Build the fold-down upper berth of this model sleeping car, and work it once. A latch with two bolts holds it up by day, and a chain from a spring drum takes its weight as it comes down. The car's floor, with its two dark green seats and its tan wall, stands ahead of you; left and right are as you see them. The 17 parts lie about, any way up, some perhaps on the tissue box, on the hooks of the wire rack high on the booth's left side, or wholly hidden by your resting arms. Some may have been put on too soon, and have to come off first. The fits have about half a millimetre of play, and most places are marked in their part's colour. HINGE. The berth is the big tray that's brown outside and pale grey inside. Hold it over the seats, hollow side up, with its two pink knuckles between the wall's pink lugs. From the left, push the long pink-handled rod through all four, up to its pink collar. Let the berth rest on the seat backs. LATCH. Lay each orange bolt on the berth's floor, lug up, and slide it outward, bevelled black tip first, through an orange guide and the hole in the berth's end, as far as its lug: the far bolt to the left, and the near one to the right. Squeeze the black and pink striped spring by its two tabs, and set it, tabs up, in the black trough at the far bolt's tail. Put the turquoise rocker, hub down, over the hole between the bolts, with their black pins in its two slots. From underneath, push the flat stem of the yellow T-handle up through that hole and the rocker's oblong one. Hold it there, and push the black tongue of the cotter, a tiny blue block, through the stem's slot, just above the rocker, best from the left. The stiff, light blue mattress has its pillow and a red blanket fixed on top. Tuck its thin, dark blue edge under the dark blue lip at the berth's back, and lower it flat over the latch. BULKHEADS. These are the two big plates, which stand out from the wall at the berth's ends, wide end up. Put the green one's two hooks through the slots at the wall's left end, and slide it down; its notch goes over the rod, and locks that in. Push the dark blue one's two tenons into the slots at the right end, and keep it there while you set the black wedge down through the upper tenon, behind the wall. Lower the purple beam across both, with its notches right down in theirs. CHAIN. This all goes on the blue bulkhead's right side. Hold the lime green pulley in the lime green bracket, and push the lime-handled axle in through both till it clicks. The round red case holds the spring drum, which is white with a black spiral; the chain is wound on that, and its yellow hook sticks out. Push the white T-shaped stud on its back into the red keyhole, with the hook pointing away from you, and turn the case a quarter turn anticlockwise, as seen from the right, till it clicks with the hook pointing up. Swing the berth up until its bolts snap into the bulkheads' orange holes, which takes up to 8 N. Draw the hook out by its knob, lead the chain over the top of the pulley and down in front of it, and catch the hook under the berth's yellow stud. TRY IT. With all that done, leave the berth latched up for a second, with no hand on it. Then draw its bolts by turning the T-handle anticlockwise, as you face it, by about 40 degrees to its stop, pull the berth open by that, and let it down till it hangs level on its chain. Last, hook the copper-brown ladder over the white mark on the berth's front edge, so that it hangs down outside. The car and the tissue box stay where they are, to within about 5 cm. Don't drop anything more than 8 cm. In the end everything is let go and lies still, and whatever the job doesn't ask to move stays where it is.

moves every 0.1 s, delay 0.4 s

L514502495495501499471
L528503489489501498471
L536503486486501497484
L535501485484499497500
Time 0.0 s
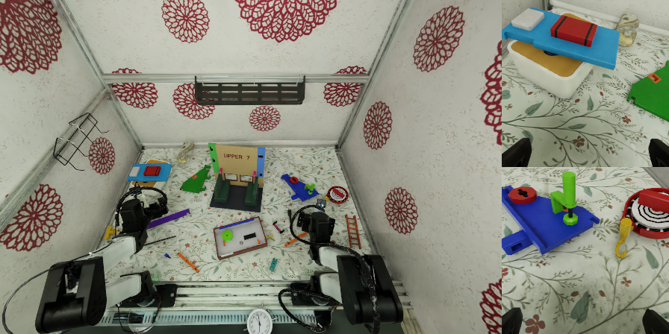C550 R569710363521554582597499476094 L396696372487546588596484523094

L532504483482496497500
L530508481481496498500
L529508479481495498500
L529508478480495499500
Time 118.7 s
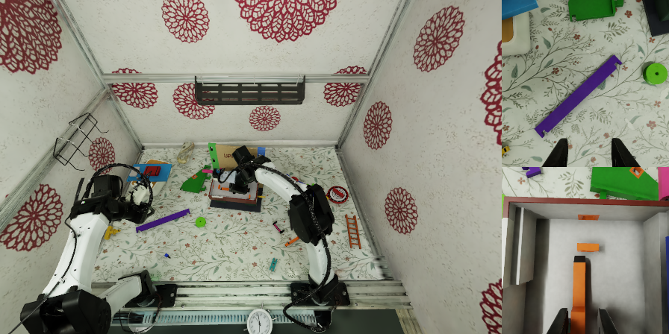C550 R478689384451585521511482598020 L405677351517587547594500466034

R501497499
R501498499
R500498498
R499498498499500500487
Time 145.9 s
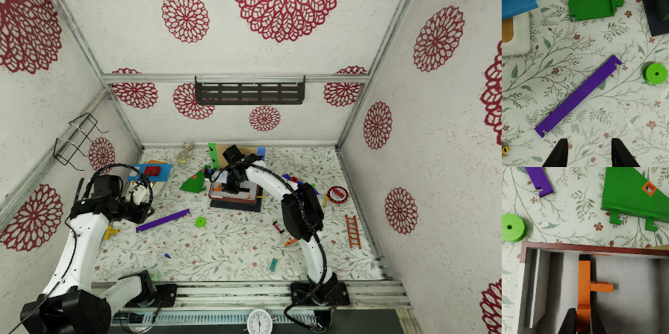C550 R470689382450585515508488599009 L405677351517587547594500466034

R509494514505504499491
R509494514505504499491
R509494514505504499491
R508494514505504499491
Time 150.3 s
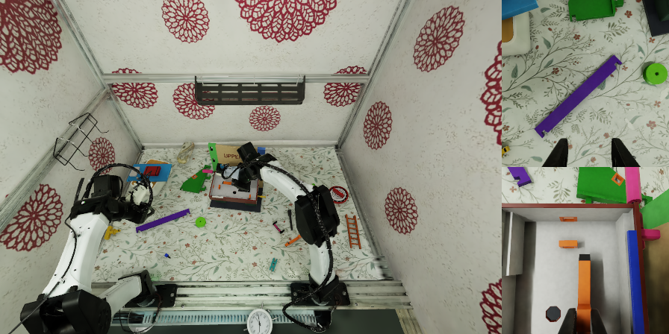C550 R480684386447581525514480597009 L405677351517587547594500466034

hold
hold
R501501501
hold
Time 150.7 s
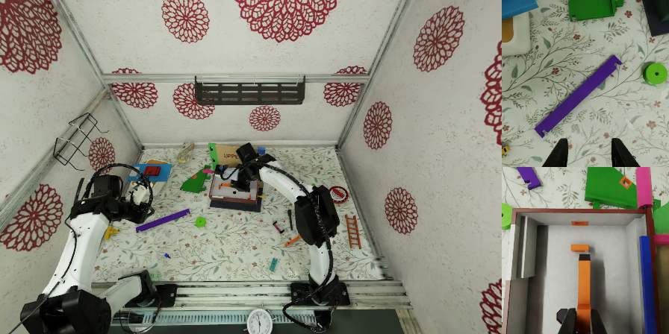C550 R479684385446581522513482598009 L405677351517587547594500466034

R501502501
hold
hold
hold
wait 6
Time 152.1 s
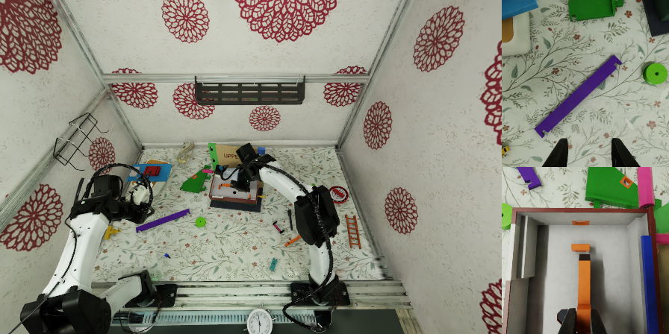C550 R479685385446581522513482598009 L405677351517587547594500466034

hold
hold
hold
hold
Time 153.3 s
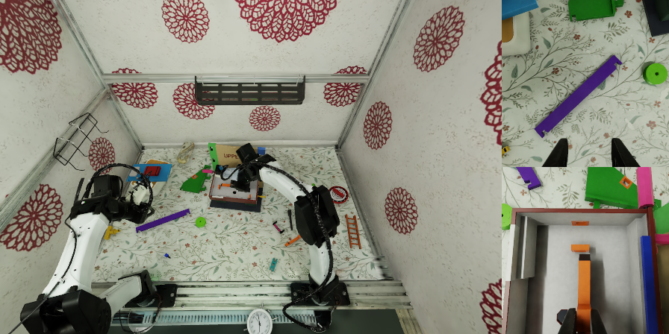C550 R479685385446581522513482598009 L405677351517587547594500466034

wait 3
R500502500
R500505499
R500507499500499500491
R500506499
R499502500
hold
R499499501
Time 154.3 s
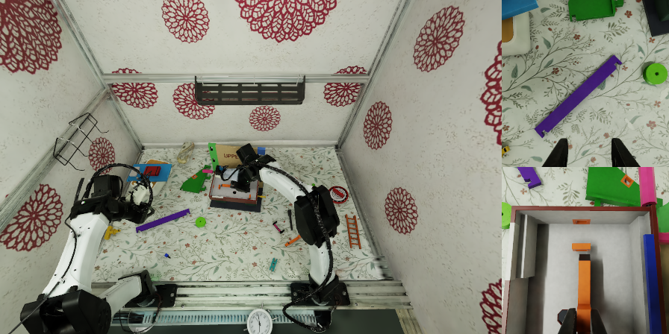C550 R480686384447582521513483598009 L405677351517587547594500466034

R499498501
hold
hold
R499500500
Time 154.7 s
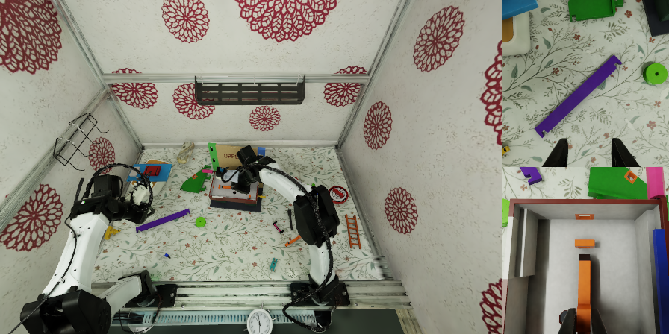C550 R480687384447582521513483598009 L405677351517587547594500466034

R500501500
R500502500
R500504500
R499502500
hold
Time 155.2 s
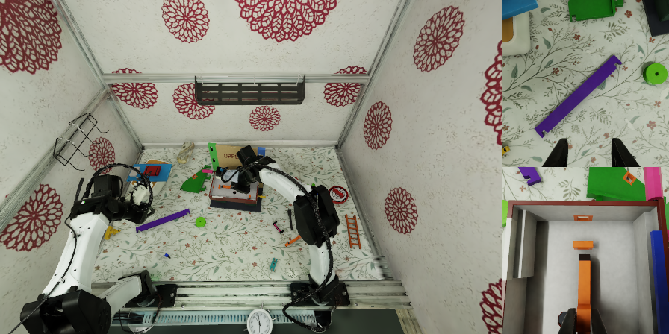C550 R480687384446582522513483598009 L405677351517587547594500466034

hold
hold
R500502500
R500503500
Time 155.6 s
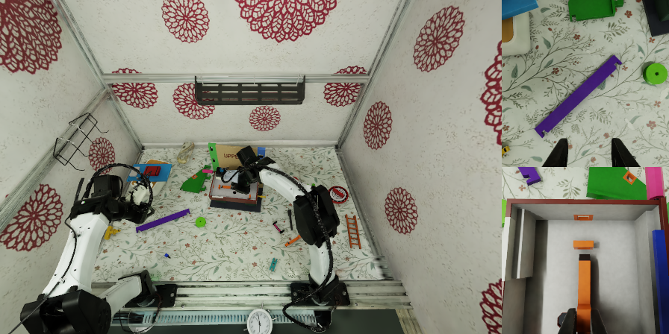C550 R480688384446581522513482598009 L405677351517587547594500466034

R500503500
R500503499
R500503499499499500514
R499503499
R500503499
R500503499499499500491
R500503500499500499491
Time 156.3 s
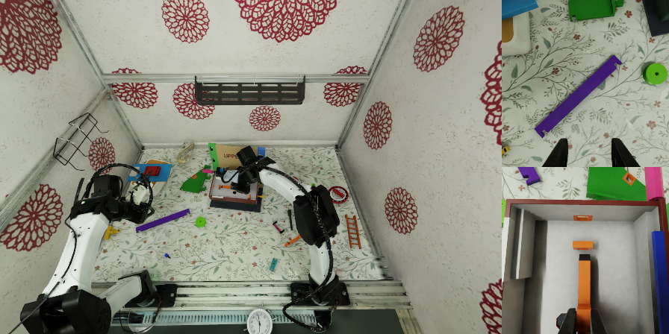C550 R479688384446581522512482598010 L405677351517587547594500466034

R500503500499500499494
R500503500
R501503500
R501503500
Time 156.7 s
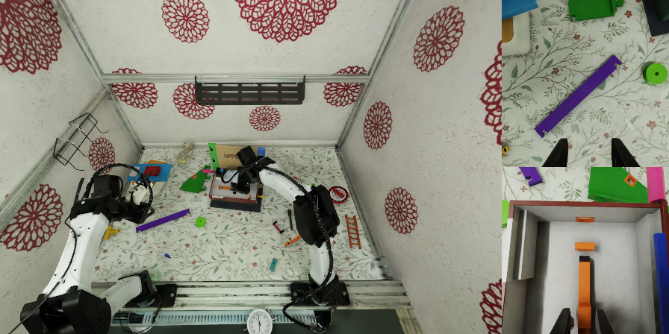C550 R479688384445581521512482598016 L405677351517587547594500466034

R500503500
R500502500
R500501500500500500487
R500498501500500500487
R500497501501500500491
R500497501501500500491
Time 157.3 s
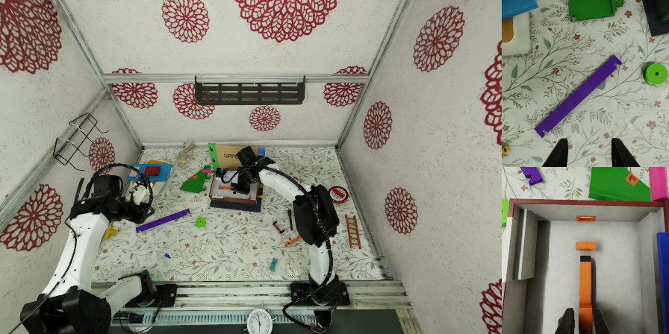C550 R479689384446581521511483598013 L405677351517587547594500466034

R500498501501500500491
R500498501
R500498501
R500498501
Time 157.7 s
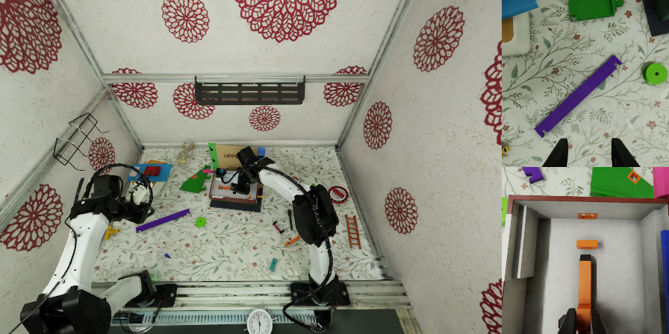C550 R479689384446582520511483598010 L405677351517587547594500466034

R500498501
R500498501
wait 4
R498498501500500501491
R496498502
R495498502
R494499502
R495502502
R496506500
R496508499
R495507498
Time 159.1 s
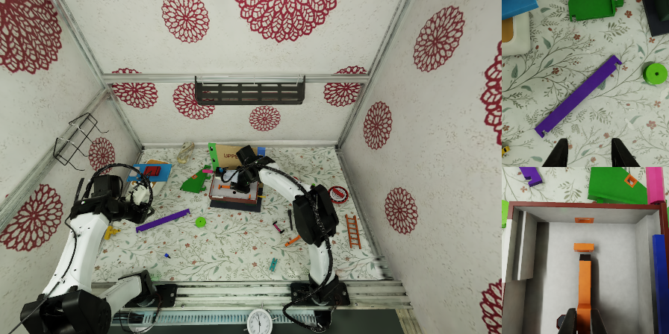C550 R479687385445581521511482598009 L405677351517587547594500466034

R495506498
R494506497
R494506497
R493506498
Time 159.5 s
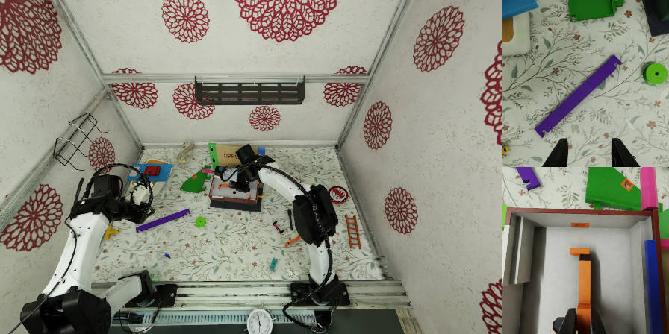C550 R478687385445581522511481598009 L405677351517587547594500466034

R493506498
R493506499
R492506500
R492505500
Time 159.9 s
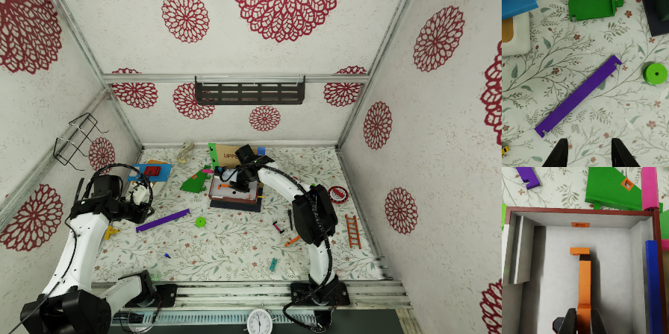C550 R478687385446581522511481598009 L405677351517587547594500466034

R491505500
R490505500
R490504499
R489504498
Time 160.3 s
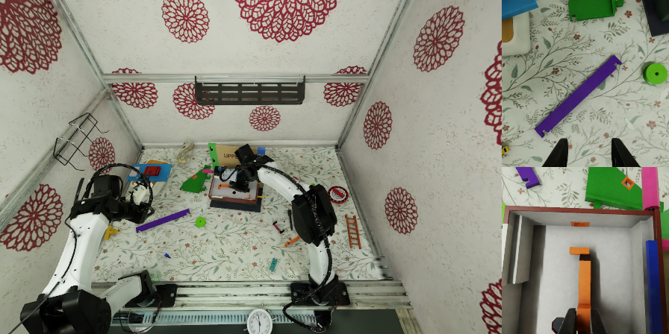C550 R478687385446582522511481598009 L405677351517587547594500466034

R489504498
R489504498
R489504498499500503491
R489504498499500503491
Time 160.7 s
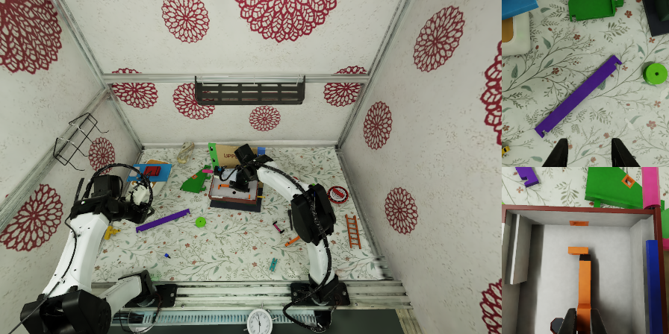C550 R478687386447582522511482598009 L405677351517587547594500466034

R489504498499500503491
R490503498499499503492
R490503498500499503492
R490502498500498503492
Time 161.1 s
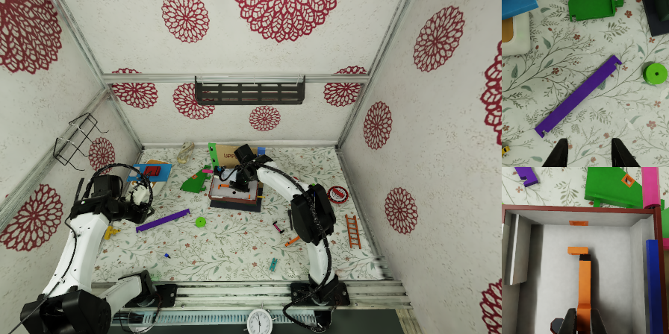C550 R478687386447582522512482598009 L405677351517587547594500466034

R490501498501498503492
R490501498501498503492
R494501497501498503492
R497502497501498503492
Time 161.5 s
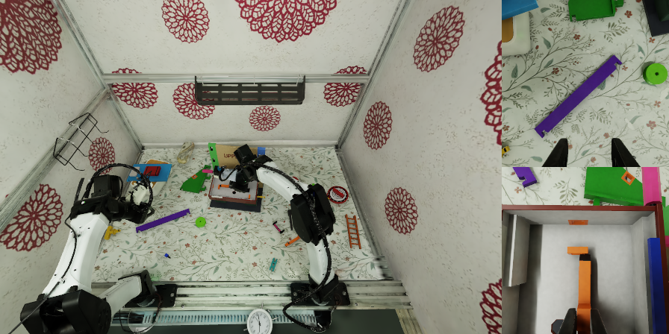C550 R478688386448582522513483598009 L405677351517587547594500466034

R499502496501497503492
R502502496501497503492
R505502495500497502492
R507503494500498502491
R507503494499498502491
R507503494499498501491
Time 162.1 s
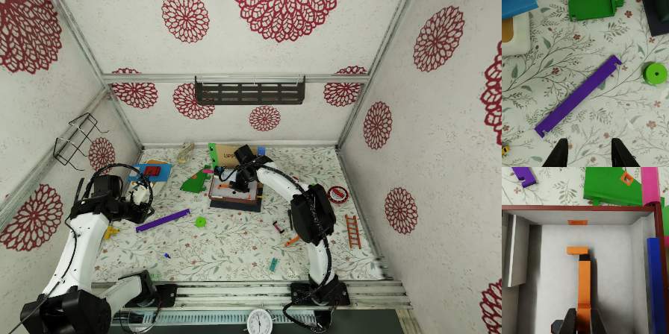C550 R478688386447582522514482597009 L405677351517587547594500466034

R507503494498498501491
R507503495497498501491
R507503494497498501491
R507503494497498501491
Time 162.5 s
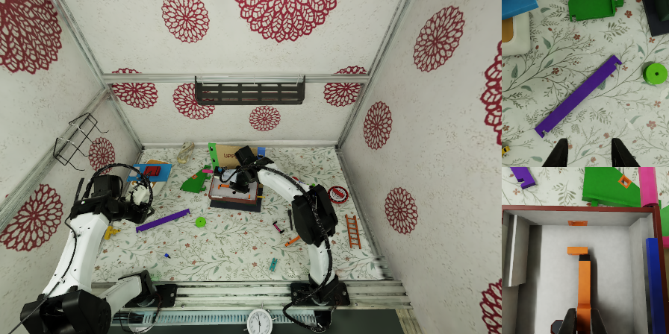C550 R478688386446581524514480597009 L405677351517587547594500466034

R505503493498497500491
R504503494497498500491
R504504495497499499491
R504504495497500498491
R504504495497501498491
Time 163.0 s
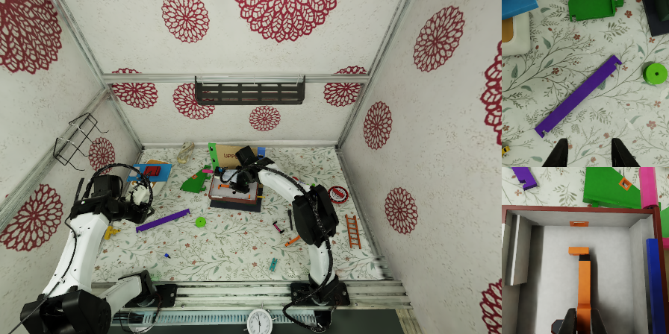C550 R478687385445580524513480597009 L405677351517587547594500466034

R504504496498501498491
R505504497498501498491
R504504498498502498491
R504503499499502498491
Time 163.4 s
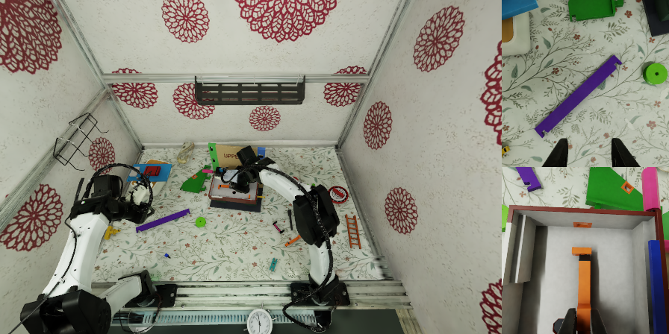C550 R478687385443579522511480597009 L405677351517587547594500466034

R503503500
R503503500
R503503501
R502501502
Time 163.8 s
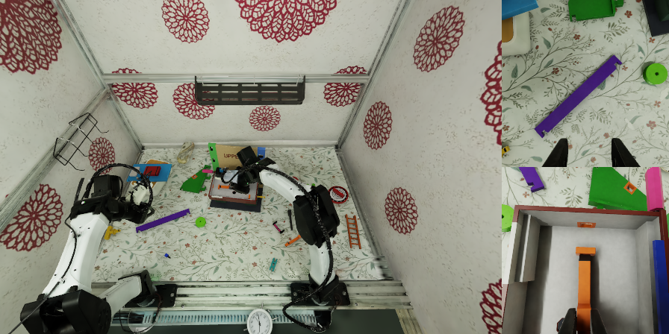C550 R478687384443579521510481598009 L405677351517587547594500466034

R502501502
R502501502
R502501502
hold
R498498501
R497496500
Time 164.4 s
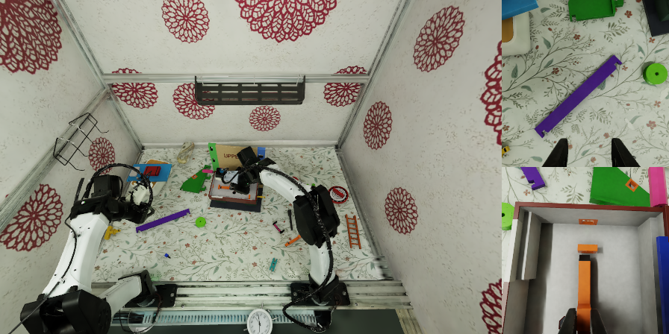C550 R478688384444580521511482598009 L405677351517587547594500466034

R497496501
R498496501
R498496501
R497496501
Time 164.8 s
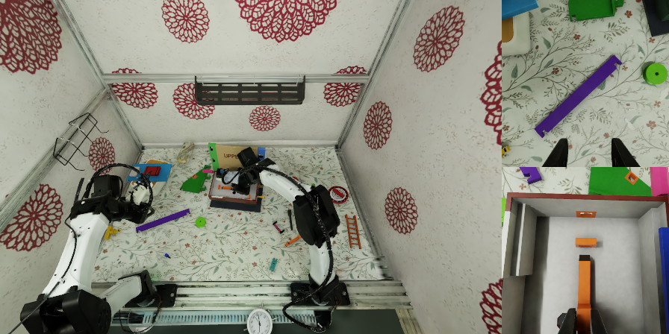C550 R480689384445581522512482598009 L405677351517587547594500466034

R497496500
R498496501
R498496501
R498496501
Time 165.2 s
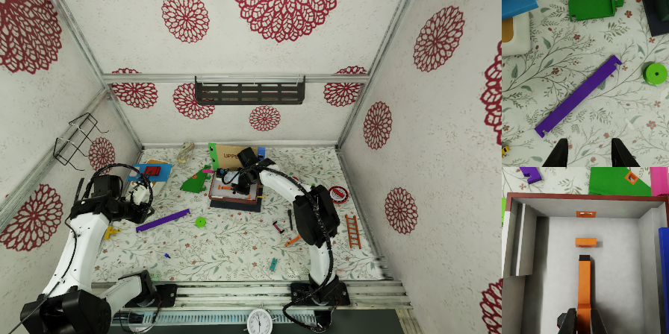C550 R480689384445581522512482598009 L405677351517587547594500466034

R498497500
R498498500
R498498500
R498498500
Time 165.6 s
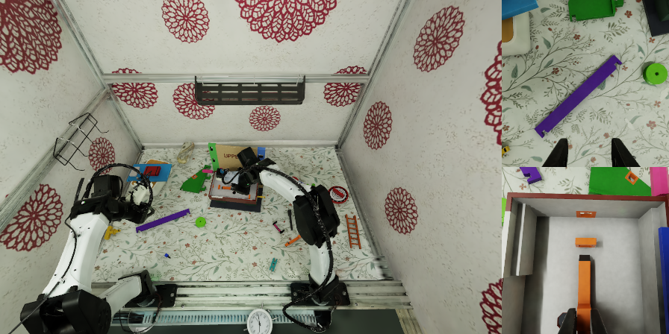C550 R480689384446581522512482598009 L405677351517587547594500466034

R498498500
R498498500
R498498500
R499498501
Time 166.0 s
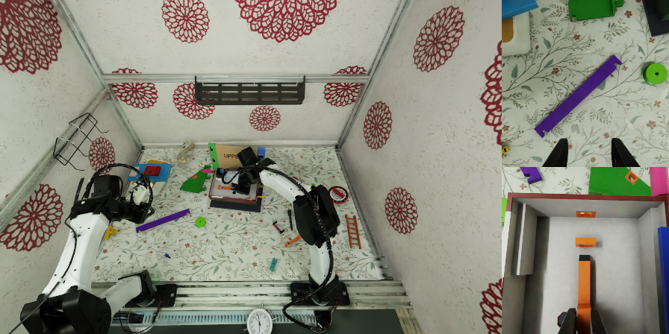C550 R480689384446581521512482598009 L405677351517587547594500466034

hold
hold
hold
hold
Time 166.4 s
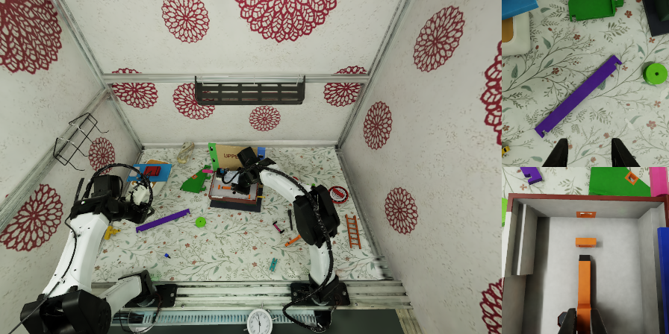C550 R480689384445581521512482598009 L405677351517587547594500466034

hold
hold
hold
hold
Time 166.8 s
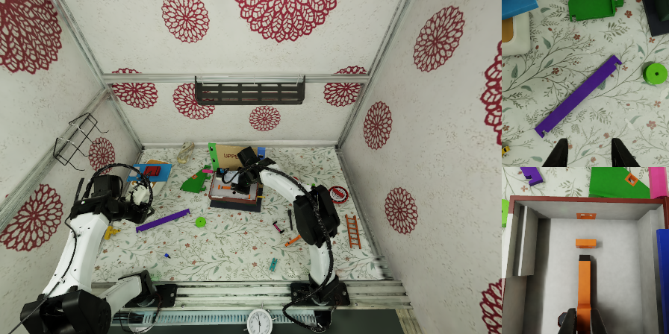C550 R479688384445581521512483598009 L405677351517587547594500466034

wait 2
R498500501
R498500501
R497501501
R498502502
R498503502
R497503503
R498503503
R498504503
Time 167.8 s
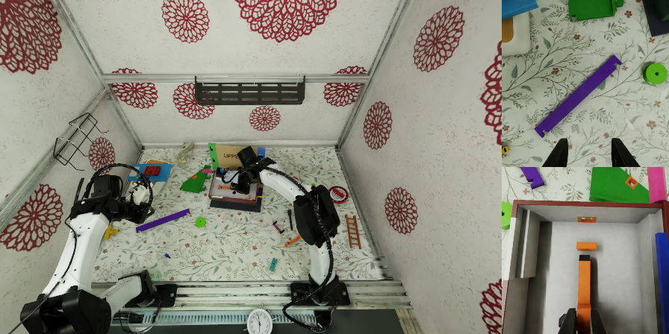C550 R479688384444580520511483598009 L405677351517587547594500466034

R500505503
R500506504
R500506504
R500505504
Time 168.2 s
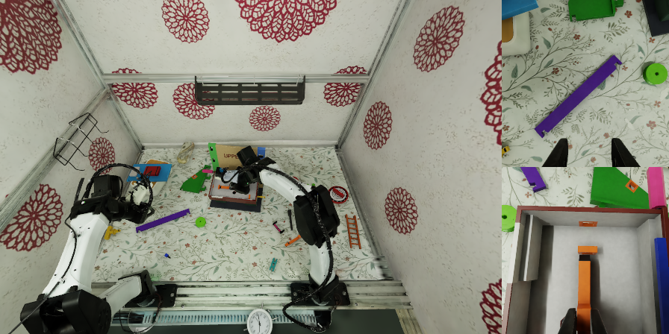C550 R478687384443580520511483598009 L405677351517587547594500466034

R501504504
R502503504
R502503503
R501503503
R502503503
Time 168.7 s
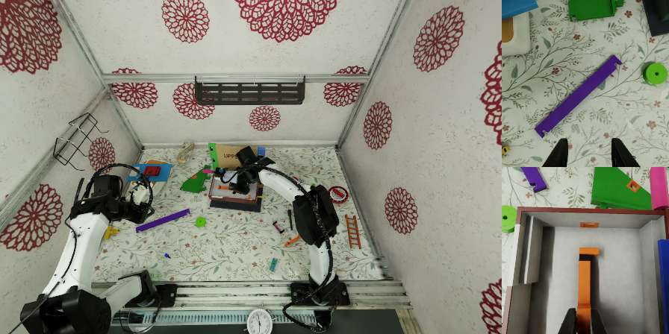C550 R478688383443580520511484598009 L405677351517587547594500466034

R501502503
R501502503
R501502502
R501502502
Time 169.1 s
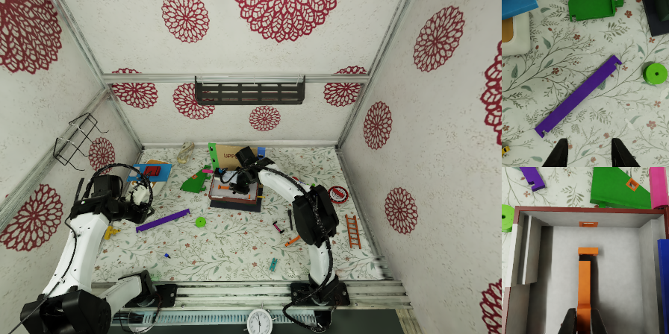C550 R478688384444580521512483598009 L405677351517587547594500466034

hold
R500498498
R500498498
R500498498
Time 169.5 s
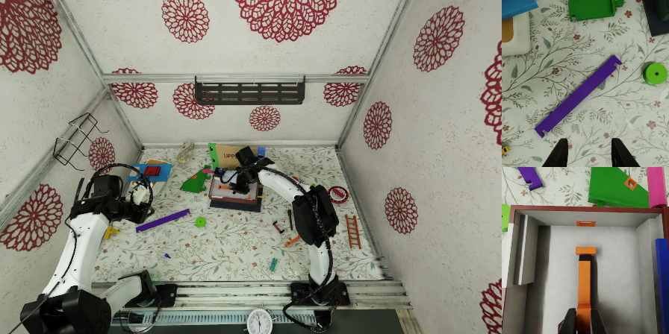C550 R478689384445581522512482598009 L405677351517587547594500466034

R500498498
R500498498
R500498498
R500498498
R500498498
R500498498
R500498498
R500498498
R499498498
R499498498
R498498498
R498499498
R498499498
R498499498
R497498498
R497498499
R496498500
R496498500
R497498501
R496498500
R496498500
R495498501
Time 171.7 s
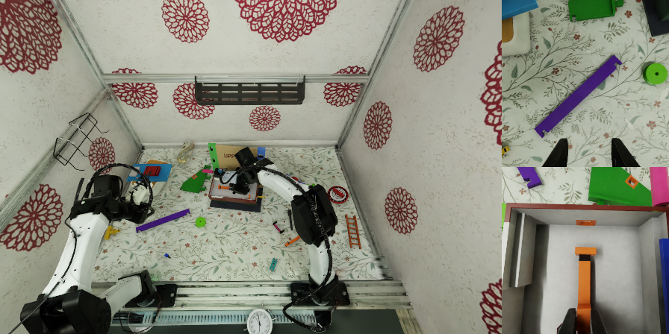C550 R478689384445581521512482598009 L405677351517587547594500466034

R495498501
R496498501
R495498501
R495498501
R496499501
R498501501
R499502501
R498502501
R498502501
R499501501
hold
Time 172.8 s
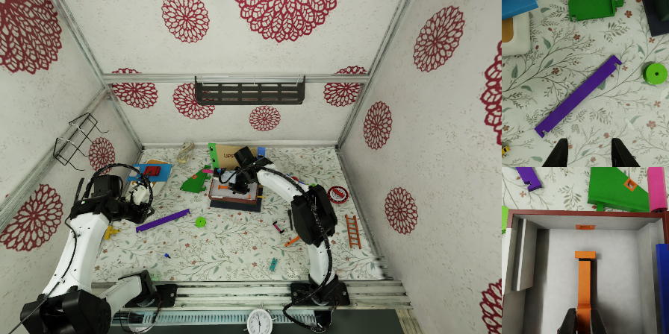C550 R477688384445581522512482598009 L405677351517587547594500466034

hold
hold
R495500501
R490500501
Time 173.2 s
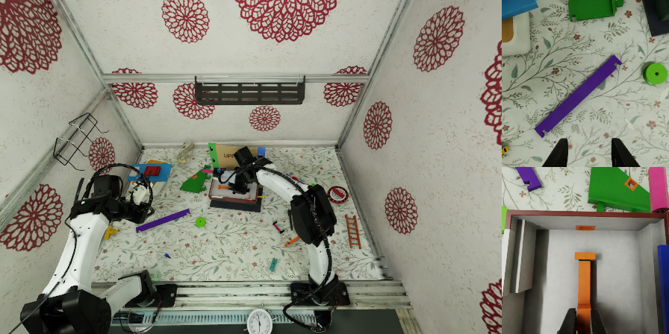C550 R476689384445581521512482598009 L405677351517587547594500466034

R486499501
R484498501
R488498501500498500491
R491498501500497500491
R495498500500499500491
R496498499500501500491
R496498499500502501491
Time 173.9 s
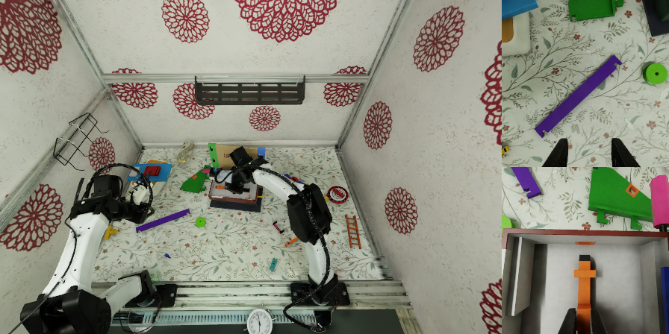C550 R472689385445581521512482598009 L405677351517587547594500466034

R495498500501504501491
R494498500501502500491
R494498500501499500491
R493498500
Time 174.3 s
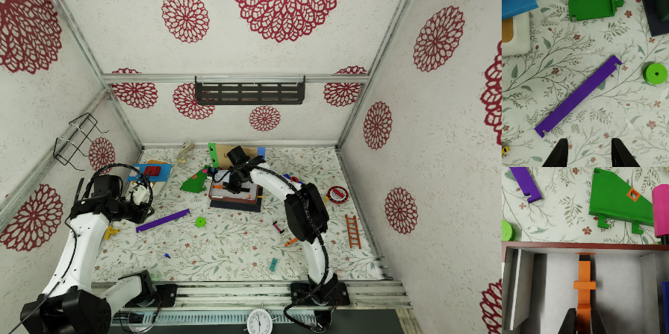C550 R470689385445581520511483598009 L405677351517587547594500466034

R493498500
R494498500
R495498500
R496498500
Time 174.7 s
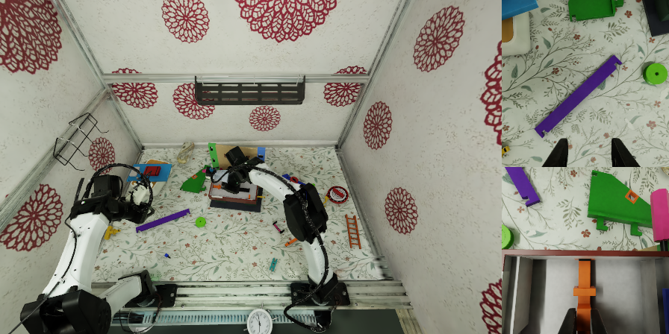C550 R469689385445581521512483598009 L405677351517587547594500466034

R496498500
R496498500
R496498500
R496498500
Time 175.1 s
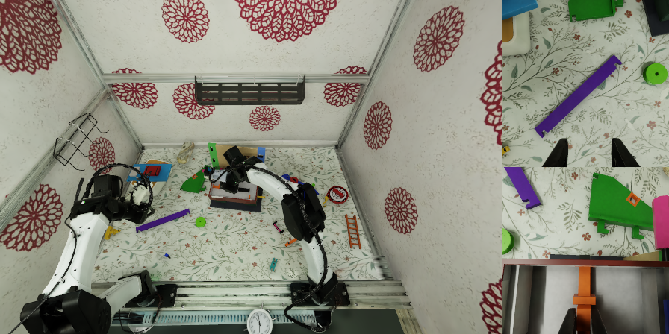C550 R468689386445581521512483598009 L405677351517587547594500466034

R496498500
R497498500
R497498500
R497498500
R497498500
R497498500
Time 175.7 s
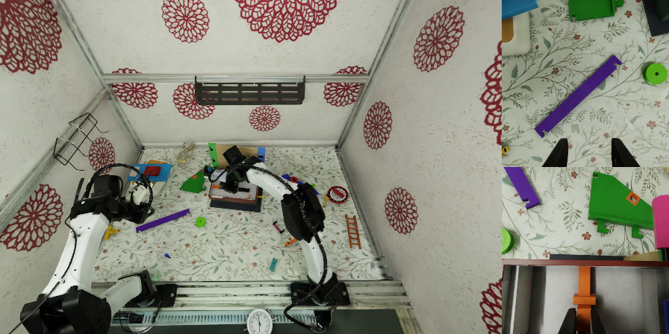C550 R468689386446581521512483598009 L405677351517587547594500466034

R497498500
R497498500
R499499500
R501500500500500500491
R501500500500500500514
R501500500500500500513
R501500500500500500511
R510504501498502497500
R515506503497503496500
R516507504498503496500
R514495501498503496500
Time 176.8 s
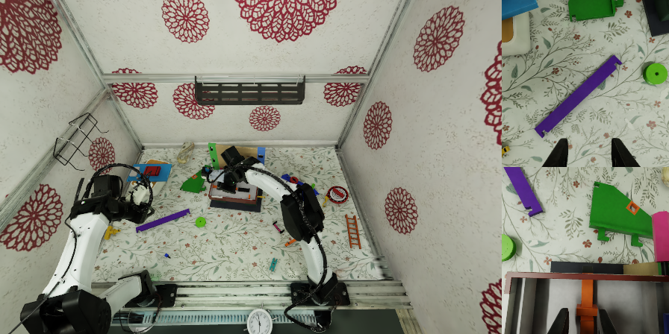C550 R464688385443579521510482598021 L405677351517587547594500466034

R512485497498502496500
R507472493499501497500
R504465492
R504474492
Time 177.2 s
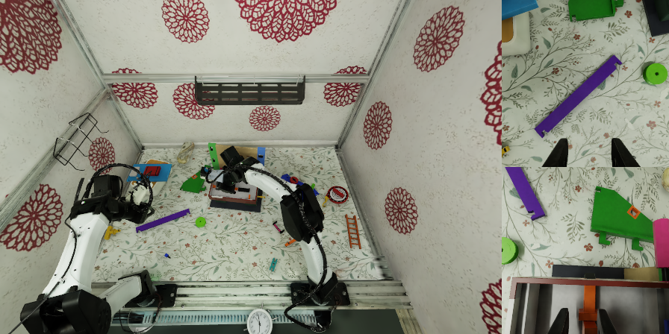C550 R464687385443579520510482598021 L405677351517587547594500466034

R505485492
R505493492
R504493494
R502492495
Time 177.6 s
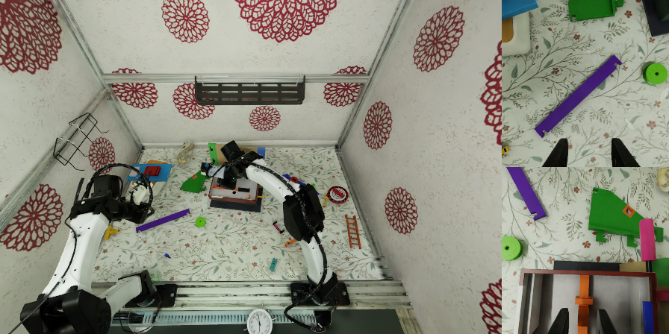C550 R466681385444580520511483598021 L405677351517587547594500466034

R502491496
R502491497
R502491498
R501493499
